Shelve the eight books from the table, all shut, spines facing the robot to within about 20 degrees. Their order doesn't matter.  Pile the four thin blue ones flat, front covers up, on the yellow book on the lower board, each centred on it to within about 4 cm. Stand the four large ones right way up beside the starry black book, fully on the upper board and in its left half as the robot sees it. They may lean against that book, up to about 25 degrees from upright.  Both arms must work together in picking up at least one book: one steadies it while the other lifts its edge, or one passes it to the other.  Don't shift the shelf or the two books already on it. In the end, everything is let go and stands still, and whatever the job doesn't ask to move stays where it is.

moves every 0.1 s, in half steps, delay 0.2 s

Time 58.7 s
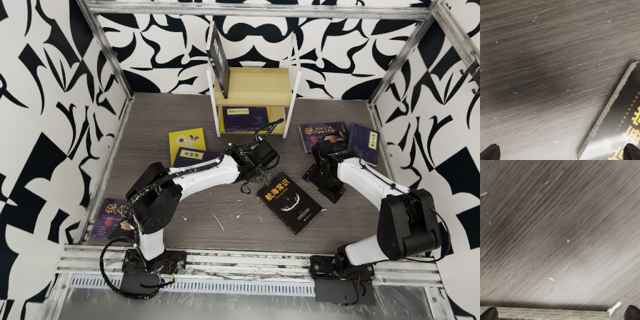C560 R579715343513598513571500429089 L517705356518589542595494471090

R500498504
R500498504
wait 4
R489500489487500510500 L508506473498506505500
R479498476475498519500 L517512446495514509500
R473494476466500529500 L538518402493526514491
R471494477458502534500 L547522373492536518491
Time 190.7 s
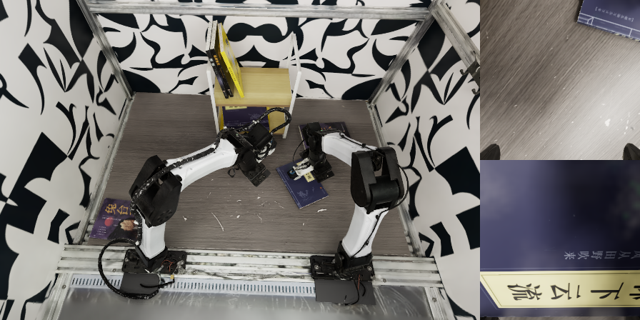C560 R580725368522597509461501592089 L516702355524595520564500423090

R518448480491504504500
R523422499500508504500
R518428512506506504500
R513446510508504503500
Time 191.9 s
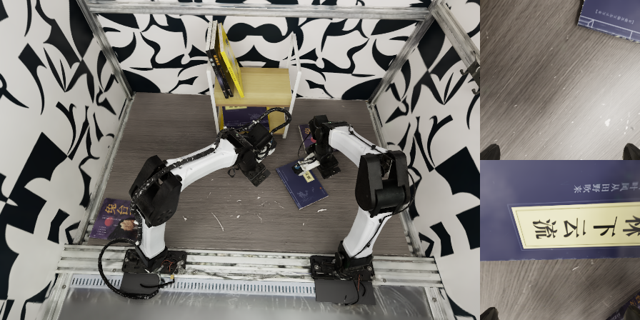C560 R583715367521598506463502593089 L516702355524595520564500423090

hold
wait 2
R501496491500534506500 L509504496
R500490485503568512500 L517506493499502503500
R502482484505600517500 L531512485
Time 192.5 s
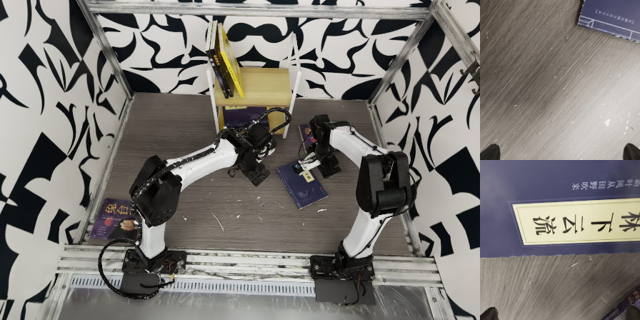C560 R583715367521598506464502593089 L516702355524595520564500423090

R503474492508618520500 L542516481499504503500
R501476493508628520500 L547524479497504503494
R501480491506632521500 L544530482496504506494
R497488488502634521500 L542530485496502506494
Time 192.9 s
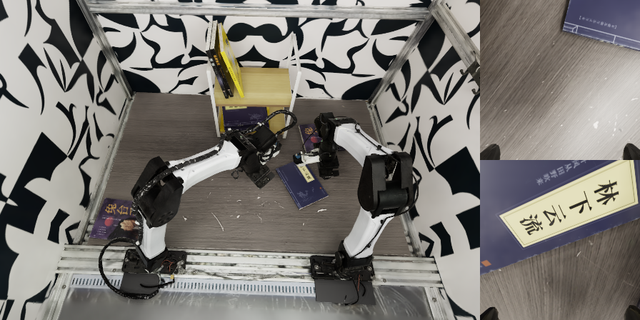C560 R584712366515599501506498600089 L520701353526595519562499421089

R494490490499636520500 L540528486498502505500
R493492492497638519500 L536528483498502505500
R491496493494638517500 L536528483499502507500
R490502491492638516500 L539528484498502505495
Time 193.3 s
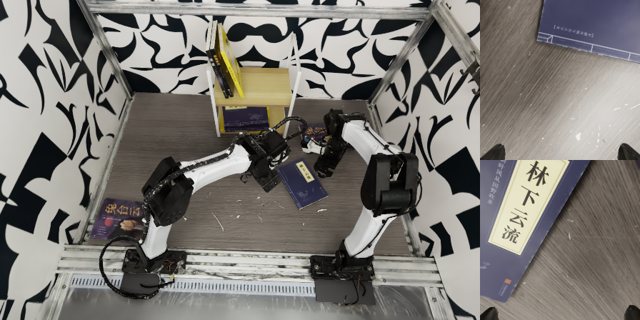C560 R586709364504600496570500572089 L528704349526595518559499419083

R490504491487638516500 L537530485499502507495
R489506494484638513500 L534532484499502507500
R489504494482638514500 L534532484499500507500
R488506496479638511500 L534534484499500507500
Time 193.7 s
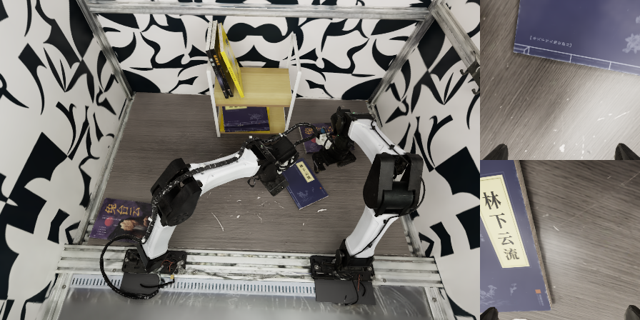C560 R586709362495600493597506523089 L533705347526595517557499418078

R488508496475638512500 L534534484499500507500
R488508496472636511500 L534536484499502507500
R488508498470636510500 L535538486499502507500
R493516503471622509500 L535542490500502506500
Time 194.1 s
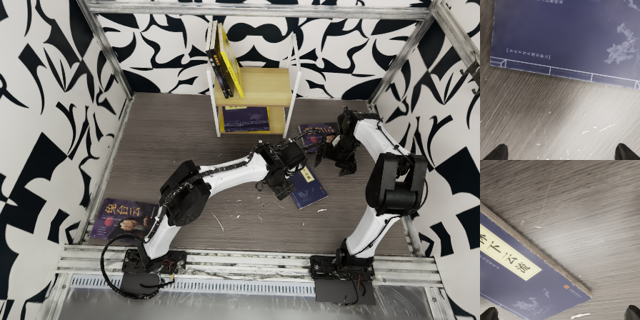C560 R586708360485599491591510459089 L539708344526595517555499417078

R496522506473608509500 L536546492
R495538509481574506500 L520558492499500507500
R494550507487544505500 L511570491499500509500
R491564499488524503500 L502556495499498507500
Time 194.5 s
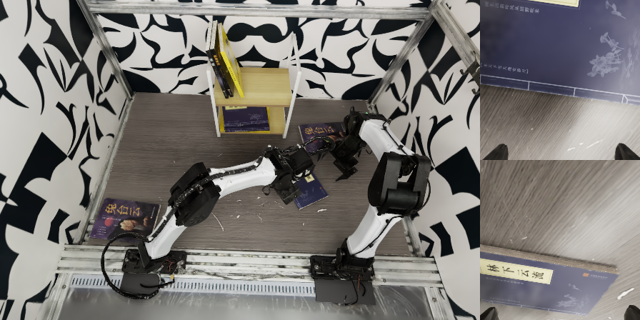C560 R586708359476597491550505414089 L545713342525595516553500415078

R493572494488514503500 L498546496499498507500
R495558498492508501500 L495540498499498507500
R494540502496506502500 L495536498499498507500
R494526507 L494536496499498507500
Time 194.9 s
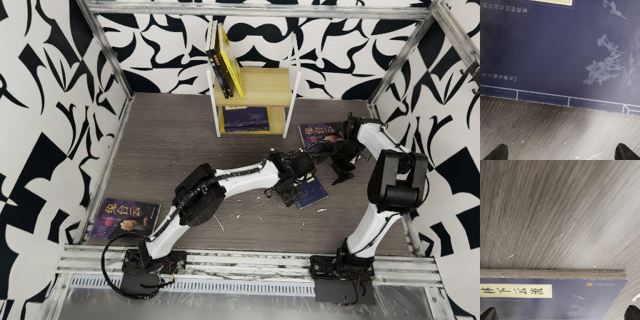C560 R586714358475596489543501410089 L546715342525595516553500415078

R496520506 L492538497499498507500
R495520504 L492534497499498507500
R494518502 L494522496
R496518500 L499506498
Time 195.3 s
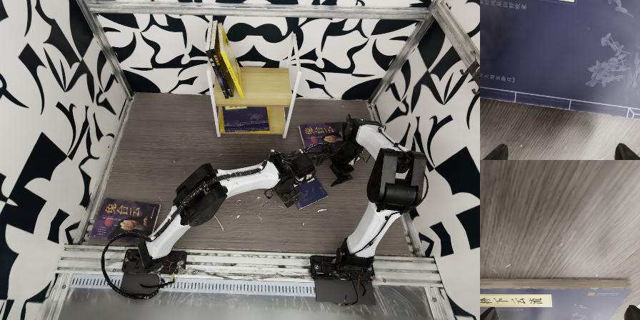C560 R586716358475596489542501409089 L546719341523596516553501416078

R496514500
R497508499
hold
hold
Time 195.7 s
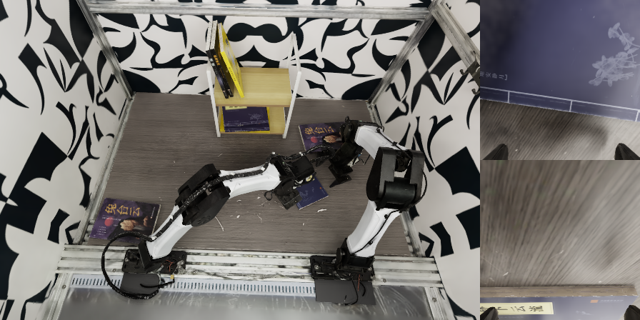C560 R586718358474596488541500409089 L546720341522596516554501416078

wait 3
R502516499 L506512493
R502532499 L514526488
R502536499 L513532488
R501532502 L510536492
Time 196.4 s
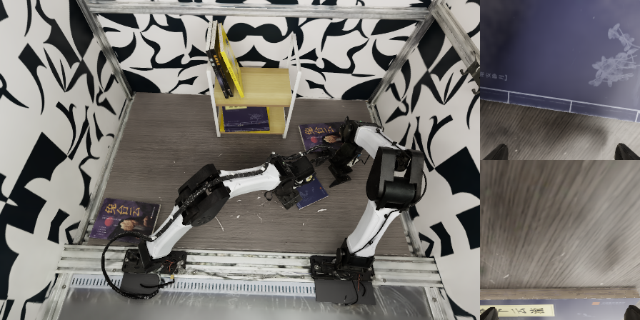C560 R585719358474596488541500409089 L546720341522596516554502416078

R500522506 L501538497
R500518504503500501500 L501534502
R490512497 L501532502
R481506490499500503500 L496538502
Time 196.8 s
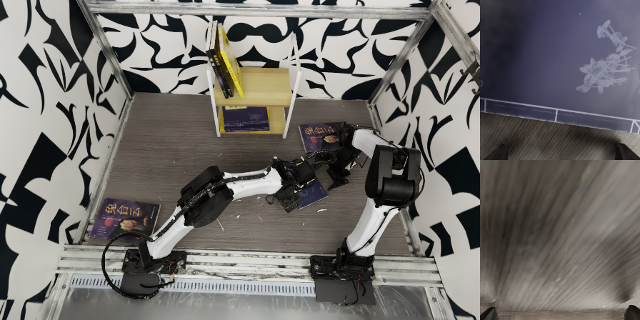C560 R585724358474596488541499409089 L547724339523596516553501415078

R475502486 L496536502499500503500
R471500482496500502500 L496534502499500503500
R467500477 L497532503501498502500
R468498474494498502500 L500530504500498500500
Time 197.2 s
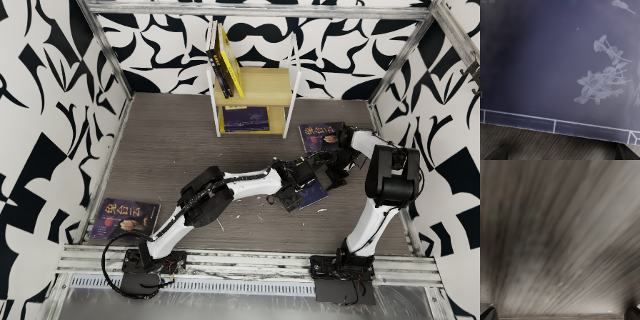C560 R584725357472595488540500408089 L549724340526595517554501416078

R469498472493498503500 L509526511503498497500
R470498469490498506500 L517522515504498494500
R469500465489498509500 L523518519505496491500
R469498465487498510500 L528516521507496491500
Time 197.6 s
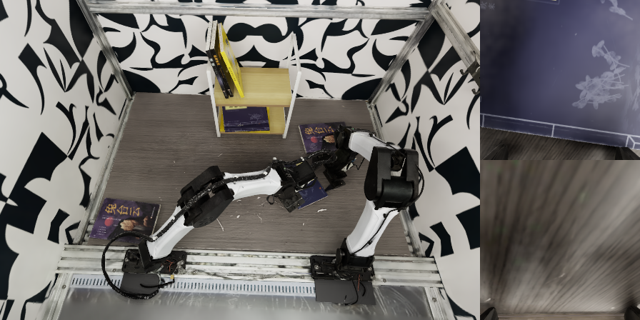C560 R583725357475596489540500409089 L549724340526595517554500416078

R467502462485498510500 L531514524508496488500
R468504459483498511500 L537512526507496486500
R467506457482498509500 L542508528509496485500
R469506455480498510500 L545506531510496483500
R468508453480498510500 L548506532510496483500
R469508455480498510500 L548506532510496483500
R469508455480498510500 L548506532510496483500
R469508455480498510500 L548506532510496483500
R468508453480498510500 L548506532510496483500
R468508453480498510500 L548506532510496483500
R469508455480498510500 L548506532510494483500
R469508455480498510500 L548506532510496483500
R469508455480498510500 L548506532510496483500
R468508453480498510500 L556474531509496479500
R468508453480498510500 L562444531506496478500
R469508455480498510500 L578416527500496468500
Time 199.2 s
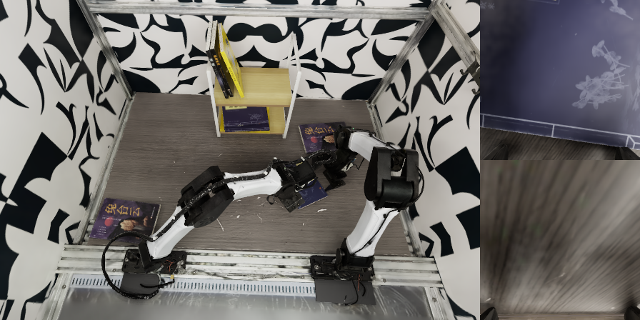C560 R583725357475596489540501409089 L549724340526595517554501416078

R469508455480498510500 L592390525495498455500
R469508455480498510500 L591394528485502441500
R469508455480498510500 L588406531477506432500
R468508453480498510500 L585412543476520421500
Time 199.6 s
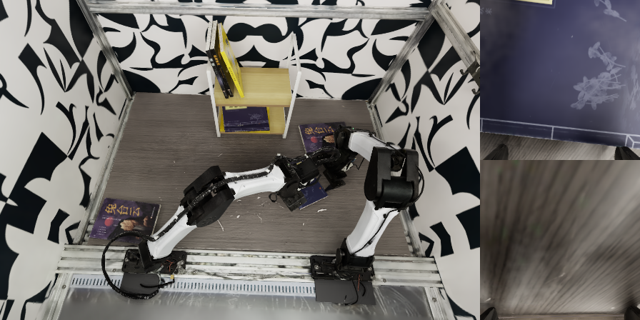C560 R583725357475596489540501409089 L550721339524596512553497415078

R468508453480498510500 L582408553482532414500
R469508455480498510500 L576406553493538408508
R468508453480498510500 L569398552500536405508
R468508453480498510500 L569398552499512412506
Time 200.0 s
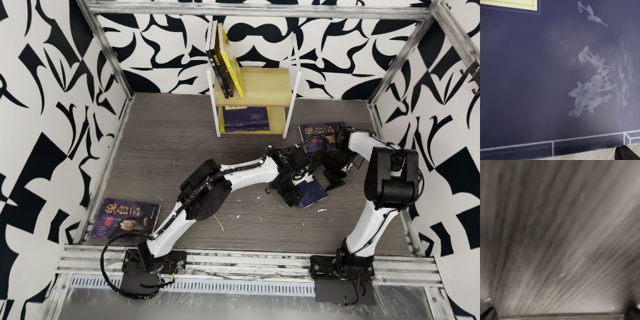C560 R583725357475596489540500409089 L551721339539591490547471417079

R469508455480498510500 L569402552492488423500
R469508455480496510500 L572404555486460434500
R471508456482494509500 L572406559481440443500
R472508457482492509500 L570406566479420448500
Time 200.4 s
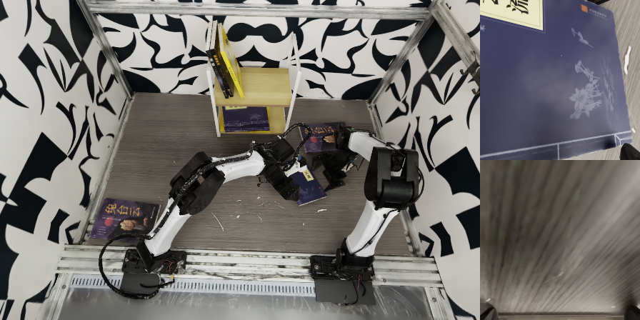C560 R582725357475596489538500408090 L552718343560578481541451423086

R474506459484492509500 L565406575479406453500
R475506460486492508500 L555414560476400456493
R477506464485492506500 L546420538470400458493
R479506465487492505500 L534416540464404454487
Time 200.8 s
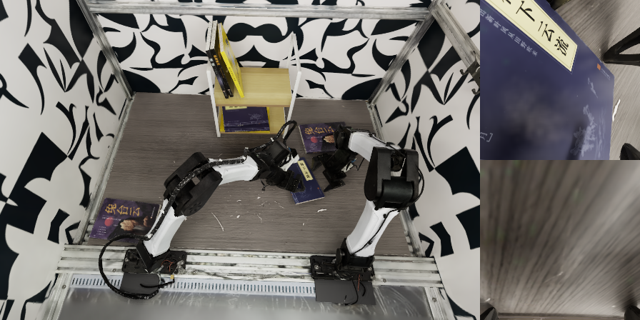C560 R582725357474596489538500408090 L555717349572570498561436453085

R485504469488494503500 L522414554460406449491
R491504473490494502500 L513414553465414447478
R495504476491494499500 L511412537472424447483
R497502477491494499500 L511418526487448451473
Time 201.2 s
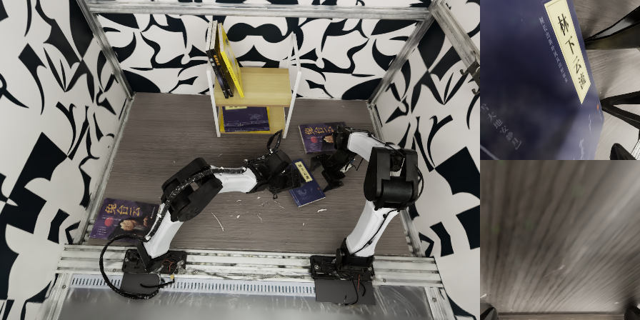C560 R581725356473596489539500408090 L557717351573565520567426498068

R499502481493494499500 L518424518499470455481
R501502480493494499500 L518440518506484463472
R501500480492494497500 L517452515509492470481
R507492484495494498500 L516456513512496476472
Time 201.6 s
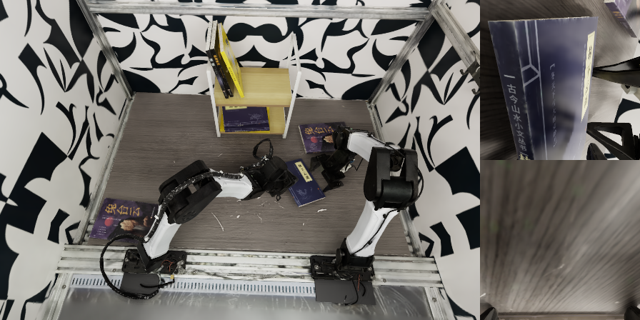C560 R581725356472595489539500408090 L554717353573560533555420524033

R511486489495494498500 L515460511511500480481
R513478490496496500500 L506478509504500490489
R516470491496496500500 L499500503501500497493
R522458500497494499500 L501476502503500490493
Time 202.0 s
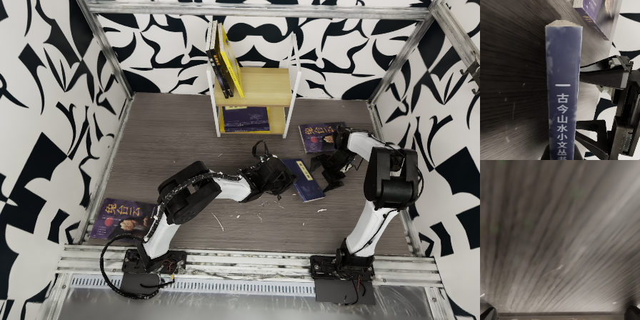C560 R581724356473596488540500408090 L557712354578550537545413521008

R528450506 L501454502507500484493
R535446518504496498500 L492440501508500482493
R539448521504498498500 L486426497509500479493
R529460512 L491426499510500481493
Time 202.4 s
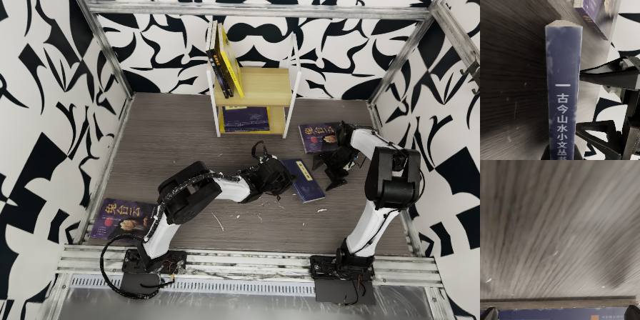C560 R583720357473595487540499409090 L556712353579549537544413521008

R519474503 L503428503510502481493
R508488493 L515428509511502480493
R508492493 L515430511511502480493
R507492497 L515430511511502480493
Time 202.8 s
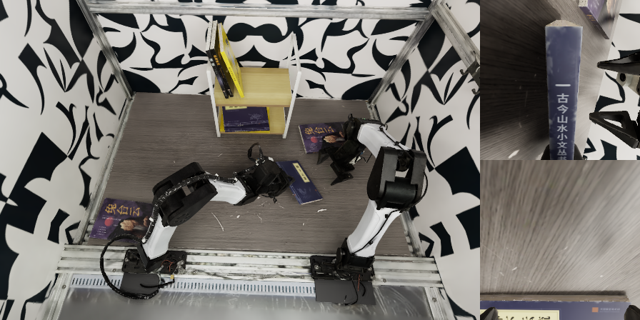C560 R586716359472595489540501408090 L553712351579549537544413522008

R508492499 L515430511511502480493
R509492501 L515432511511502480493
R507494501 L513442510510500483493
R504498500 L507464508506500489493
